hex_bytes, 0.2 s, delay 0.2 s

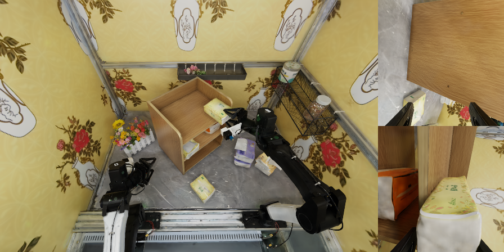R 176 554 515, -70 19 69, -17 -98 10, 59. L -179 697 326, 48 47 74, 25 -88 40, 68. Camera 902, -1 77 63, 100 1 0

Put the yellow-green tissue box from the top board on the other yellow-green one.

7EE85A7E87EF7F97F5FEA8008008008008008003B4
